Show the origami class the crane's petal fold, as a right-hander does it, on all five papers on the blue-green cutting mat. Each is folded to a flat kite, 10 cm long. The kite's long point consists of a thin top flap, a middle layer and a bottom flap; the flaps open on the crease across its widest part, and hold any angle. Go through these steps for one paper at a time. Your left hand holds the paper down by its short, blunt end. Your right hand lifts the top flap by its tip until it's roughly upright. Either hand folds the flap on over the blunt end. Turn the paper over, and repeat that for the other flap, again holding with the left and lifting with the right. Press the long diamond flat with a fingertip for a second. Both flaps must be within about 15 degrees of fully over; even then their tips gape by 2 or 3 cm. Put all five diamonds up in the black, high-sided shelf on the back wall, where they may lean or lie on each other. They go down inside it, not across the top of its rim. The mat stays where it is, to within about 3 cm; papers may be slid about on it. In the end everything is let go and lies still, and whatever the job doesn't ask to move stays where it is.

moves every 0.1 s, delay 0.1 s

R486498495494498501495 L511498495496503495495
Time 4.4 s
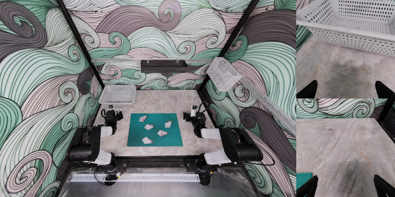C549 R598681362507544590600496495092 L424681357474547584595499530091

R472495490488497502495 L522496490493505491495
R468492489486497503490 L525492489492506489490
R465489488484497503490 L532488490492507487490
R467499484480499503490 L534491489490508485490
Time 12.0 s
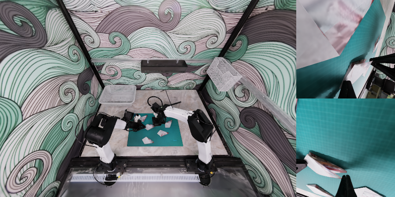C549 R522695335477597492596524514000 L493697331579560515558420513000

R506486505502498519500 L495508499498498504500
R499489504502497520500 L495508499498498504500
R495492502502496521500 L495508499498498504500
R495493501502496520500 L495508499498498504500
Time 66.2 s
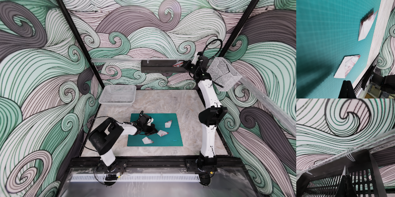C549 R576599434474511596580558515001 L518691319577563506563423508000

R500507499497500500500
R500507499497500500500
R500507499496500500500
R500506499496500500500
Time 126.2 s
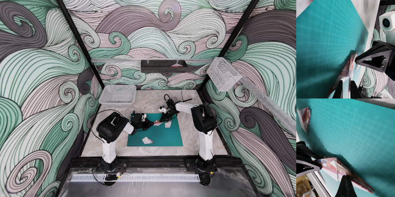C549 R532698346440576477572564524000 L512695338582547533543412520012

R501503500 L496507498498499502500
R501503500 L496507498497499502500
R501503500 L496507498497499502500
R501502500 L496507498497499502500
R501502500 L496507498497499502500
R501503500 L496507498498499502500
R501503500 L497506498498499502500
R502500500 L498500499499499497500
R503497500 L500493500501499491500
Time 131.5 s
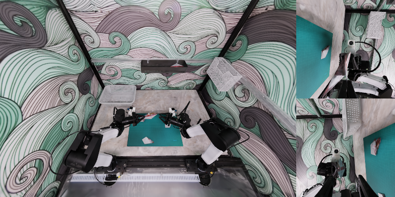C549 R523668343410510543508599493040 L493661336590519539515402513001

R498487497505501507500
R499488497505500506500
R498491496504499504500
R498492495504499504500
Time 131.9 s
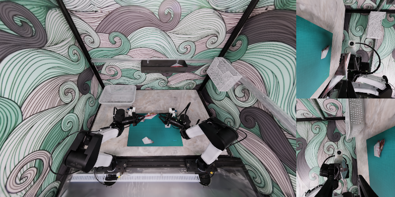C549 R523666344412507546505600495040 L493661336590519539515402513001

R498493495504499504500
R498493495503498503500
R498493497503499503500
R499492498503499502500
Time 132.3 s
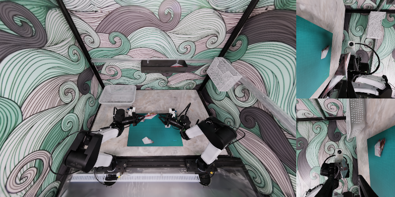C549 R522666343411505546503600495040 L493661336590519539515402513001

R499494498503499501500
R500498499
hold
hold
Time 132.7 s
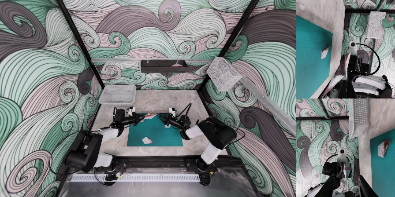C549 R522664343411502546502600498040 L493661336590519539515402513001

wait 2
R492500504
R483499508
R476498513500499500495
R473498517499500500495
R483501515498502499490
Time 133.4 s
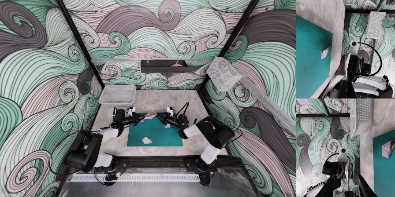C549 R517663344410501543501600500037 L493661336590519539515402513001

R492503510498503499490
R498505507498503499490
R500505506498502499490
R499504506498502499490
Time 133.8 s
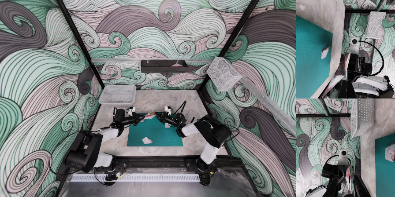C549 R514663345410501544501600499022 L493661336590519539515402513001

R499503505498501499490
R499502505499501499492
R499501503499501500494
R500501502500501500495
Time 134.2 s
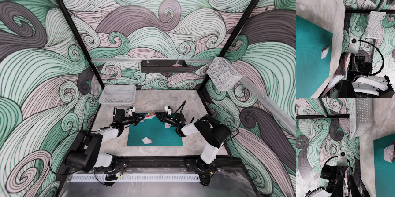C549 R514664346410502544502600498007 L493661336590519539515402513001

R500500501500500500495
R500497500
R500496500
R500496500
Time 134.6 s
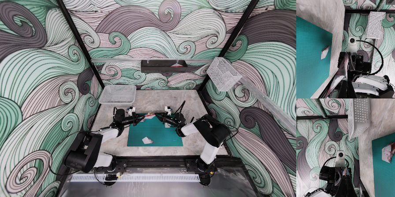C549 R514665346411504545503600497000 L493661336590519539515402513001

R500496500
R500496500501500501505 L500501500500500500514
R500496500 L500501500500500500511
R500496500 L500501500500500500507
R500497499
R500498499
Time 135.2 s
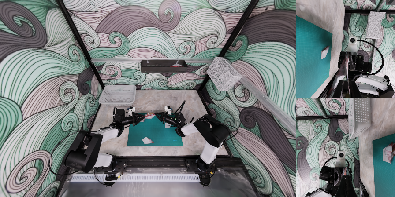C549 R514665347411503545502600497000 L493661336590519539515402513012

R500498499
R500498499 L490501496
L481501492
L473500489
L471499486
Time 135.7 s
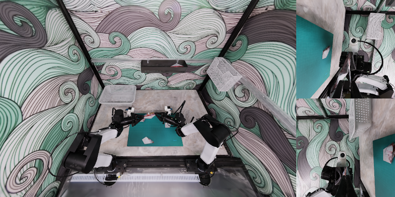C549 R514664347411503545502600498001 L490661336589519541515402513012

L472501484499503500500
L473503482499504500500
R512492506500503500500 L483503484498505500500
R523484512500506500500 L493503486498505500500
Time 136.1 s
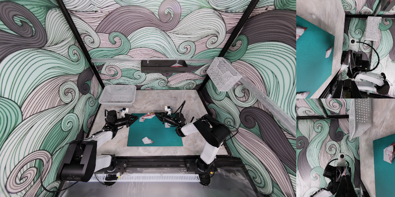C549 R514664347411502545502600498001 L480660333588519543515402512012

R531479515500508499500 L501503489498505500500
R536480518498510498500 L503508485499508503500
R535488518496509497500 L504514479499511507500
R532494517494509497500 L505516474499513509500
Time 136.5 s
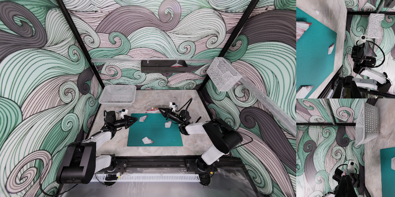C549 R522653352415497553498600503001 L479663330590521539517402514012

R531495519494509497500 L506516473500514510495
R531491521494509497500 L507518472500515510495
R530486522495508498500 L508519472499515510495
R530482523496509498500 L508521473498515510495
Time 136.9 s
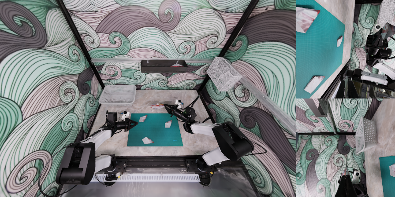C549 R533647358421499562500600501001 L479668324591531529529405511004

R529482522496509498500 L507523475498514510500
R528484522495508498500 L507523477498513510500
R529483523495509498500 L507522478498512510500
R530482524495509498500 L507520480498512510500
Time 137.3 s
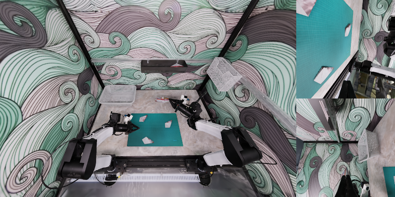C549 R542639365428499569499600501001 L482674318590540516539408507000

R528483522495509498500 L506519483498511510505
R529481523496509498500 L505518484498510510500
R529481523496510499500 L505518485498510509500
R529481523496510499500 L505517485498510509500
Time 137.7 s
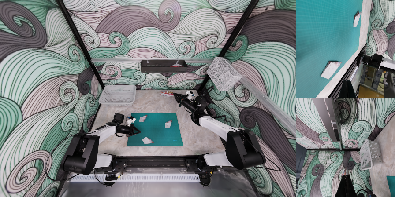C549 R550630373435499576500600501001 L483680313587548506548412503000

R529479524496510499500 L505517486498509508500
R529477524496510499500 L505516487498509508500
R529478524496511499500 L504515488498508507500
R528480525495511499500 L504514489498507507500
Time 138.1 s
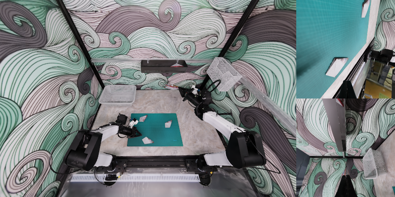C549 R558620380443498582499600502001 L485684310584555498555416498000

R527483526494511499500 L503513490498507507500
R527486528493511499500 L504512491498506506500
R526488530493511499500 L503510492497505506500
R524490530492511499500 L502508494498505505500
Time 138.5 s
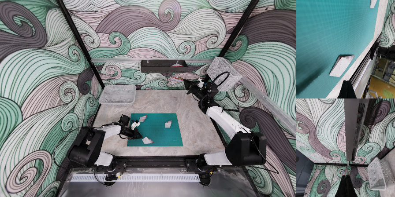C549 R565607386451496587499600504001 L486688307580560492560420495000

R522491529492511499500 L502506496498504504500
R517499522492508499500 L501504497498503503500
R514502520492508499500 L501502496498502502500
R511505518492507499500 L501501497
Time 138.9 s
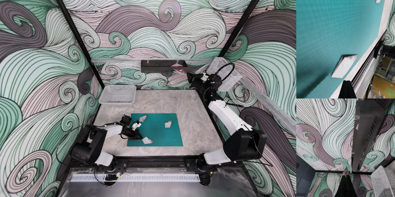C549 R569598393459496591499600504001 L487690306577562490562422493000

R509503519493507499500 L501500497
R508503516494506499500 L500500497
R507505515494505499500 L500500497
R505507514494504499500 L500500498
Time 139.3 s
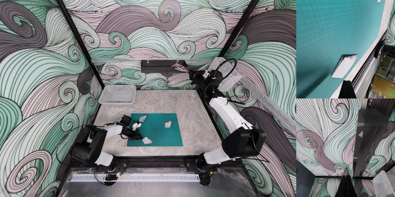C549 R572594396464498593499600502001 L487690306577563489562422492000

R504508513494503499500 L500500498
R503508513494503499500
R502508512495503499500 L500500498
R501508512495502499500
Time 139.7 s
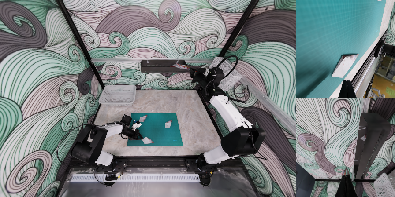C549 R573592398467498595499600501001 L487690306577563488563422493000

R500511510495501499500
R500513509495501499500
R500514508495501499500
R499514508495500499500
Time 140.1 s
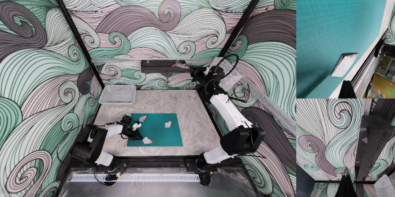C549 R573591399469499595499600501001 L487690306577563487563422493000

R499513508496500499500
R499512508496500499500
R499511507496500499500
R499508504
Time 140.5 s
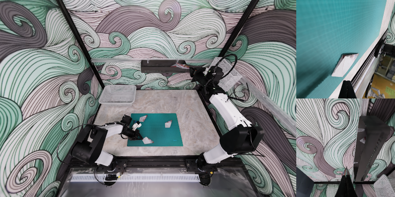C549 R573593400469501595499600498001 L487690306577563487563422493000

R499502501
hold
R500498499
R501498500
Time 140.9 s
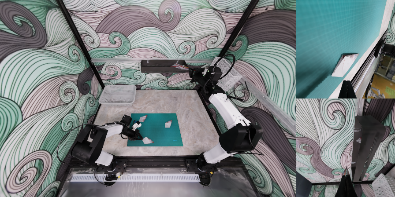C549 R573594400469504595500600496001 L487690306577563487563422493000

hold
hold
R496500514501500497500
R491500528501500495500
R487503539500500493500
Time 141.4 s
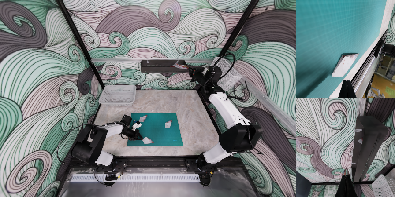C549 R573593402469503595501600498001 L487690306577563487563422493000

R486510543498500493500
R487514542497500492500
R489513540498500492500
R493511526498501494500
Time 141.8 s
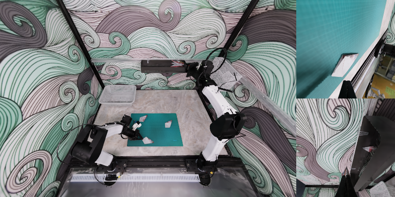C549 R568593417468503595508600499001 L487690306577563487563422493000

R494512522497501494500
R495512520497501495500
R494508522498500495500
R494514520497500496500
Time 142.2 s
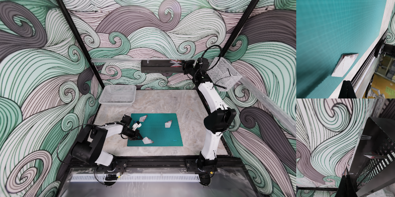C549 R566594424469504595514599500001 L487690306577563487563422493000

R495517517496500496500
R496517514496500497500
R497514512497500498500
R497512511497500498500
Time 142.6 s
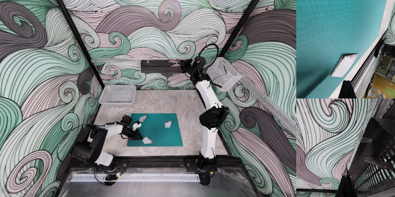C549 R564596429469506595517599500001 L487690306577563488563422493000

R498511508497500498500
R498513507498500495500
R498517506499500492500
R498516506499500493500
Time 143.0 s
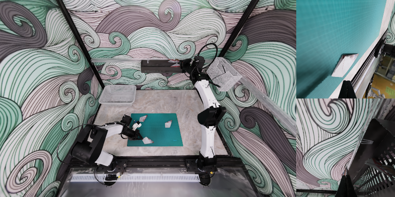C549 R564596431469506595520598500001 L487690306577563488563422493000

R498515505505499476500
R498515505510498459500
R499515505514498445500
R499513505517497437500
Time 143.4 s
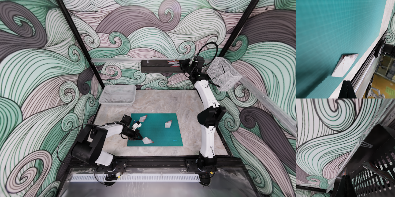C549 R565597432470507595543590507001 L487690306577563488563422493000

R499513505512498453500
R499513505507498470500
R499512505503499485500
R499512505500499493500
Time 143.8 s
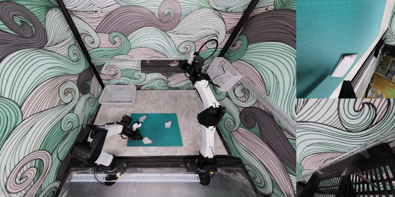C549 R566597432470507595576562519001 L487690306577563488563422493000

R499512505499500497500
R499512505
R499511504
R499508503
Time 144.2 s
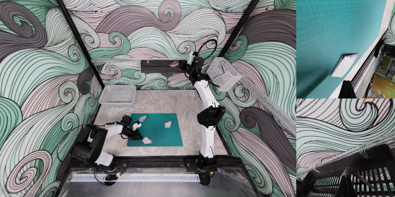C549 R566598433470508595579559520001 L487690306577563488563422493000

R499505502
hold
hold
hold
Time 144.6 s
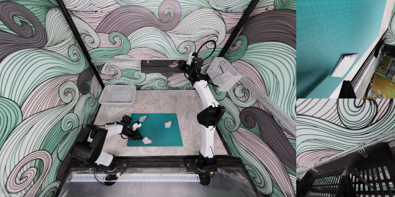C549 R566600433470509595579558519001 L487690306577563488563422493000

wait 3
R500501500500500500516
R500501500500500500516
R501500500500500500511
R502503499
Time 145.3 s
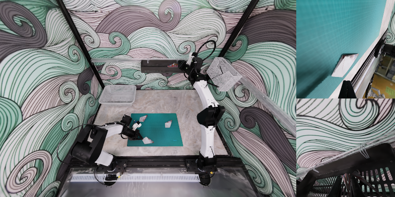C549 R565599433470507595578559520016 L487690306577563488563422493000

R502504499
R502504499
R506502485
R511501470497500500500
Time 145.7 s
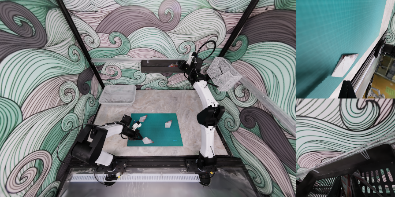C549 R565599433470506595578559521016 L487690306577563488563422493000

R509500472497500500500
R511492469
R513484466
R512483470
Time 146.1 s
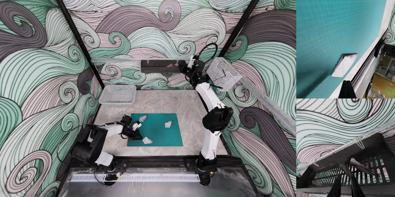C549 R567603425470511595579559518016 L487690306577563488563422493000

R510483465500499499500
R505479460500497499500
R503482449497496498500
R501473456500496498500
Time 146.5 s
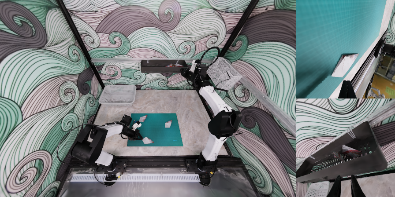C549 R570608416471520594579560511016 L487690306577563488563422493000

R498474457501496498500
R494485458499496497500
R491499453495496497500
R492494463497496497500
